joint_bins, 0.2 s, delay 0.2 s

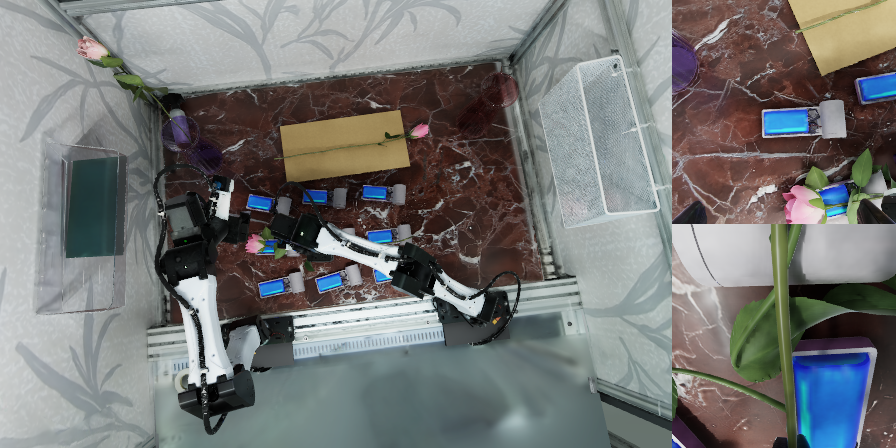R joints 62 143 128 -82 3 -20, 219 91 45, -3 -14 -99, 99 -13 -1, 4. L joints 8 71 67 -56 15 23, 307 302 223, 52 -19 -83, -33 -94 1, 78. Camera 108 72 1103, 16 -2 -99, -11 -99 0

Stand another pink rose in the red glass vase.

127 117 134 120 129 129 0 128 128 128 128 128 128 212
